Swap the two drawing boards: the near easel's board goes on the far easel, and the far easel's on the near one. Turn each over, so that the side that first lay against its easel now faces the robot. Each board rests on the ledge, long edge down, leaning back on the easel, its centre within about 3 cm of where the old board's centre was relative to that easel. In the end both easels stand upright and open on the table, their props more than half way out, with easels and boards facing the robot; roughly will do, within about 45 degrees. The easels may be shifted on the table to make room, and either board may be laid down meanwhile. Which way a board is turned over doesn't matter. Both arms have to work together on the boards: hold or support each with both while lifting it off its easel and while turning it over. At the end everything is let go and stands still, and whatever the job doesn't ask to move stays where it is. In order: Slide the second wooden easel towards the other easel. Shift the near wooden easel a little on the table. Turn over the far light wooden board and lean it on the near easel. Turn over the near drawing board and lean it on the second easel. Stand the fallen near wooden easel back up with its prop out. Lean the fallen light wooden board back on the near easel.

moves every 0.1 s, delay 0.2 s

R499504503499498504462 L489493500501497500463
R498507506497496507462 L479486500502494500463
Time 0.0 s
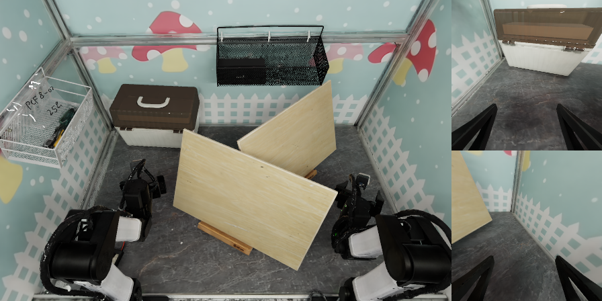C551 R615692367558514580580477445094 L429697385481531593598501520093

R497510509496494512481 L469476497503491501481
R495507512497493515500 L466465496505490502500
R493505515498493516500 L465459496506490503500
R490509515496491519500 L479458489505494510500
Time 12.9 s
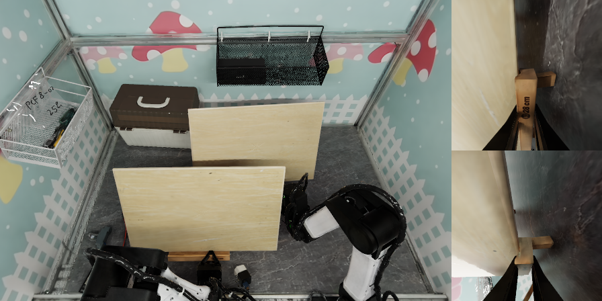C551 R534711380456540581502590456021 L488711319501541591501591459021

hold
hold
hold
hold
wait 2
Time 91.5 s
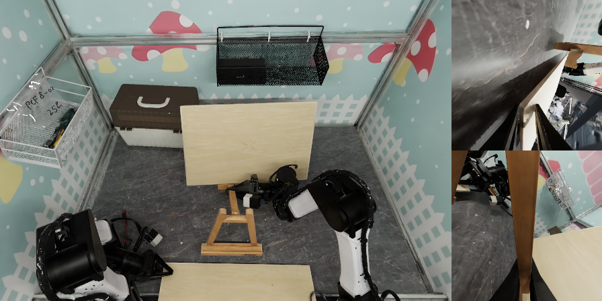C551 R501692364400503502499424565012 L457717307581558490558419506026

R500501502
hold
hold
hold
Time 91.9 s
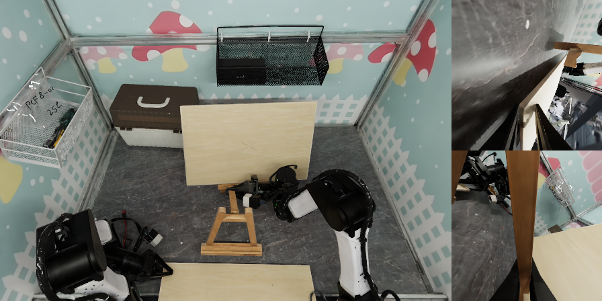C551 R501692364400503503500425566012 L457717307581558490558419506026

hold
R500505499497500500490
R500509499495500500490
R500515498491499500490
R500518498489499500490
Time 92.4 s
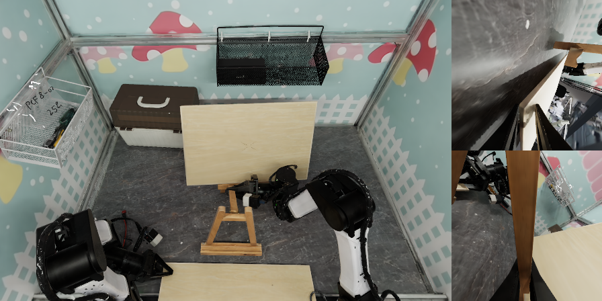C551 R501694365400504503499427568012 L457717307581558490558419506026

R500517498489499501490
R500514498490499501490
R500508498494499502490
R500504499496499502490
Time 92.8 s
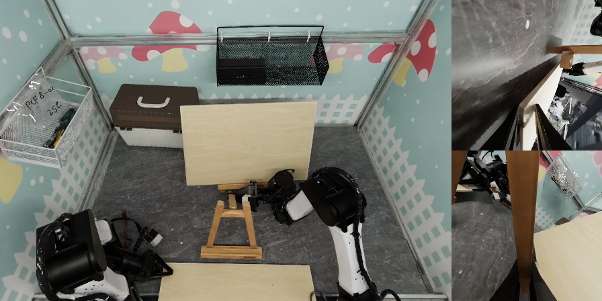C551 R501702365400506503499437578012 L457717307581558490558419506026

R500503499497499502490
R500504499497498502490
R500505498497498502490
R500504498
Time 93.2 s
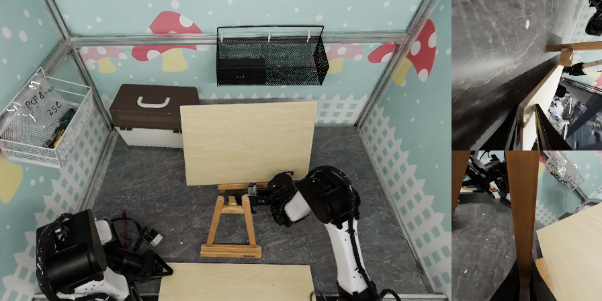C551 R501705365400505503500443582012 L457717307581558490558419506026

R500504496499498501490
R500504496499498501490
R500502496
R500501496
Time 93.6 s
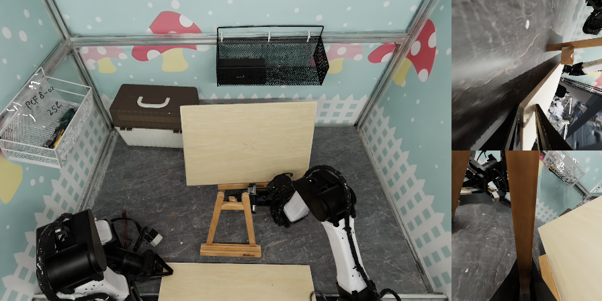C551 R501707366400505503500448585012 L457717307581558490558419506026

R500499495503498501490
R500499495503498501490
R500499495503498501490
R500499495503498501490
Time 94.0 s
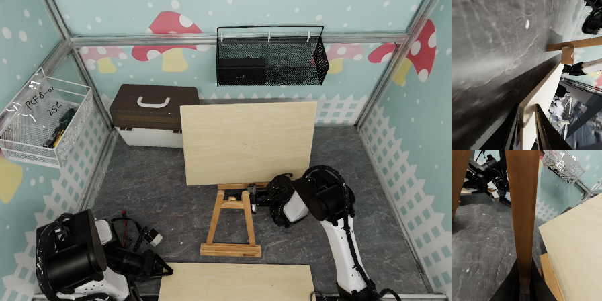C551 R501707366400505503500449586012 L457717307581558490558419506026

R500499495503498501490
R500500496503498501490
R500501496
R501502497
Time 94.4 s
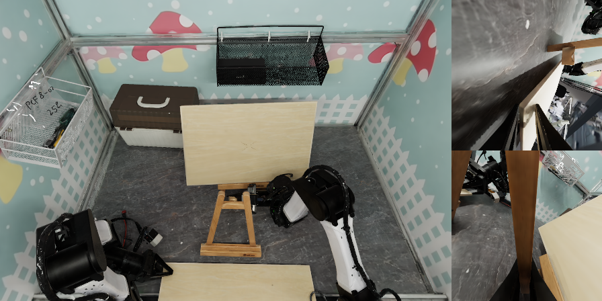C551 R501706365400504503500448585012 L457717307581558490558419506026

R501502497
R501502498
R500502498
R500503498
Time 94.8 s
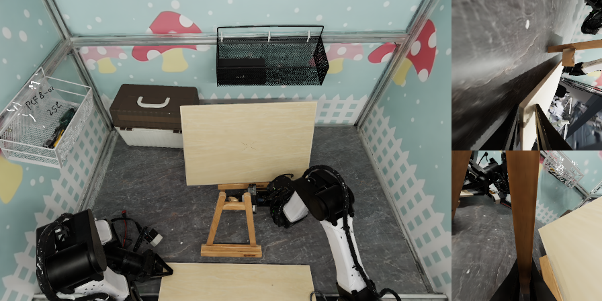C551 R501706365400503502500447585012 L457717307581558490558419506026

R500502499
R501502499
R501502499
R501502499
R500502499
R500502499
R500502499
R501502499
R500502499
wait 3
R501501500500500499514
R500502499
R500502499499500499506
R499499501496502500495
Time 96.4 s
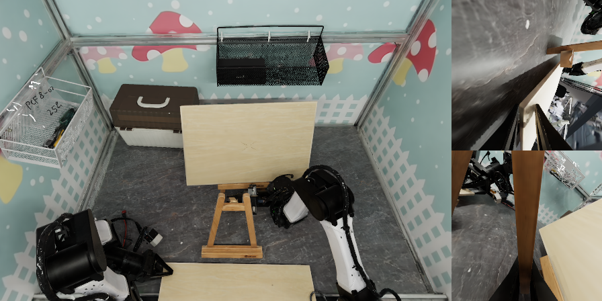C551 R501707364400504500498443582025 L457717307581558490558419506026

R499498502494502500506
R500499502493502500509
R500497504493502500506
R499495505494503501500
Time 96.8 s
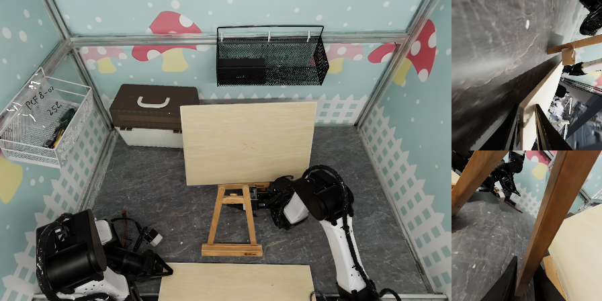C551 R502708363400504500498442582029 L457717307581558490558419506026

R499494506494503501500
R499494506494503501500
R499494506494503501500
R499494505495502501500
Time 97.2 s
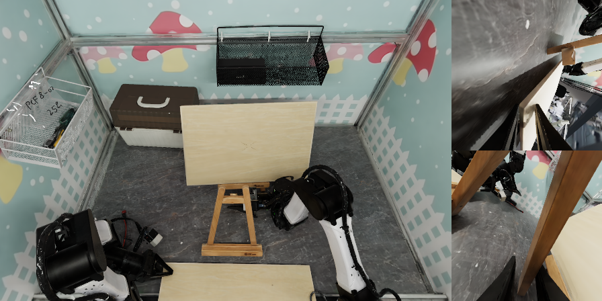C551 R502709363400504500497443582029 L457717307581558490558419506026

R499494504497502501500
R499495504
R499495503
R499495502
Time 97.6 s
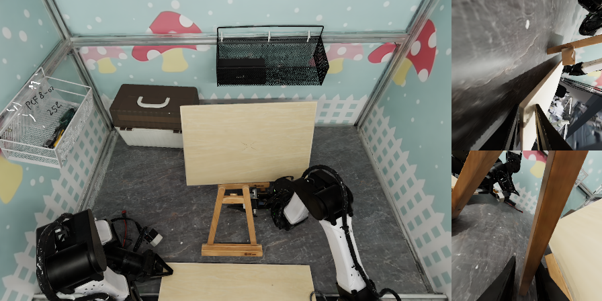C551 R502709363400504501499447585029 L457717307581558490558419506026

R499496502
R499496501
R499496501
R500496501
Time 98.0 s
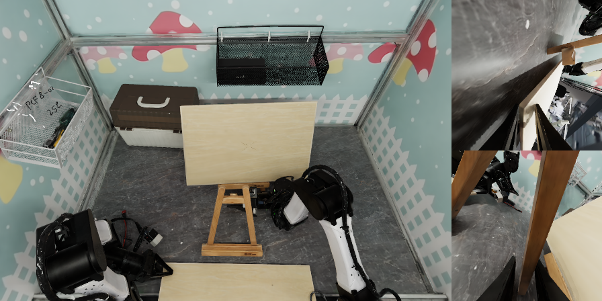C551 R501708364400504502500448585029 L457717307581558490558419506026

R500497501
R500497501
R499497500
R500498500
R500498500
R500498500
R500498499
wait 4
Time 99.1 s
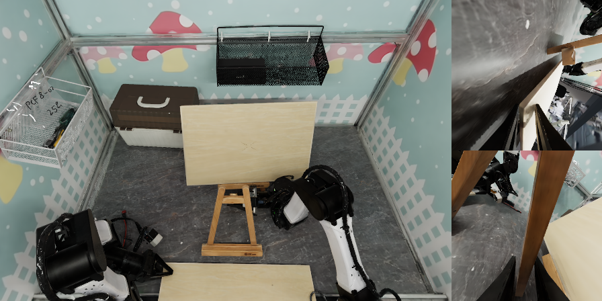C551 R501707364400503502500447585029 L457717307581558490558419506026

hold
R509500500500500499507
R519498501500500499507
R531495498498500499500
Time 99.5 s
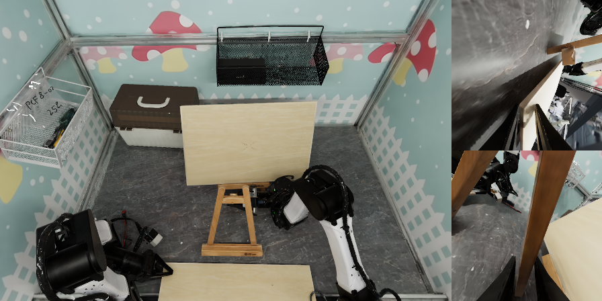C551 R502707364400503502500446584034 L457717307581558490558419506026

R541494495495500498500
R543493490493499498500
R530496489494498498500
R529501486487499497500
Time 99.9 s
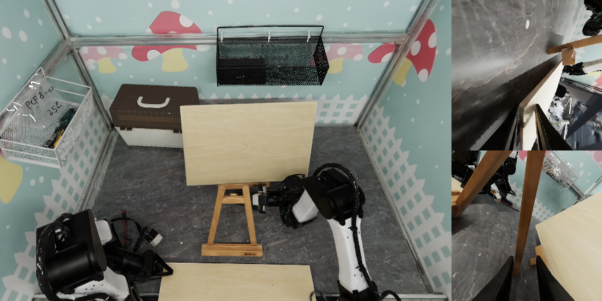C551 R513703365400504505502446584035 L457717307581558490558419506026

R533506484480501495500
R528508484480501495500
R528509486477502495500
R527513484474503494500
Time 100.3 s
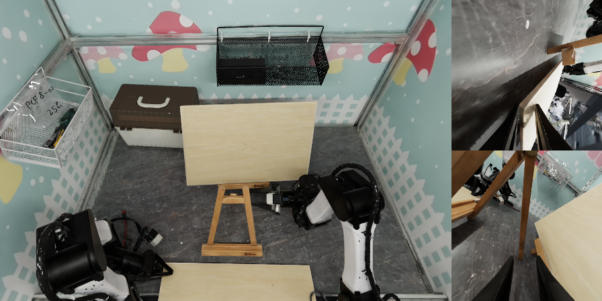C551 R523700362400506507504454589035 L457717307581558490558419506026

R529518479469504494500
R529517478467505494500
R528519477466505495500
R526521474464505495500
